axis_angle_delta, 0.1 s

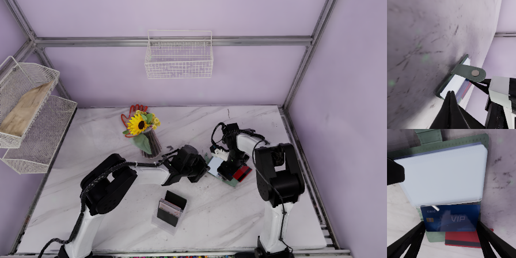R 347 -230 21, 1 3 -100, 74 -67 -2, 85. L 361 -129 25, 38 -66 -65, 38 -53 76, 0. Camera -115 -65 882, 63 -1 -78, -2 -100 0

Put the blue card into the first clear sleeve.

right position: -0.1 0.1 0.0; rotation: 0.18 -0.98 -0.08 0.3; gripper: 8.1
left position: -0.3 0.3 -0.7; rotation: 0.79 0.55 0.26 1.6; gripper: 0.0
